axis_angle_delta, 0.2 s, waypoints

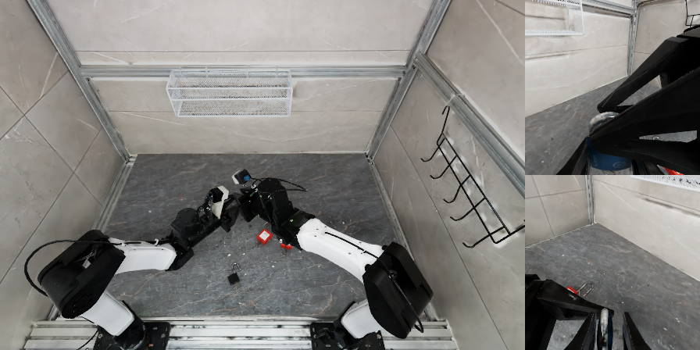R 347 7 239, 67 65 -36, 71 -70 5, 22. L 343 15 208, 71 -70 -3, -70 -71 1, 38. Camera -120 -65 880, 65 0 -76, 0 -100 0

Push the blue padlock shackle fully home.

right position: -1.6 -1.8 0.8; rotation: 0.37 -0.09 0.92 1.5; gripper: 3.7
left position: 0.0 0.0 -0.1; rotation: 0.10 0.05 -0.99 1.0; gripper: 0.0
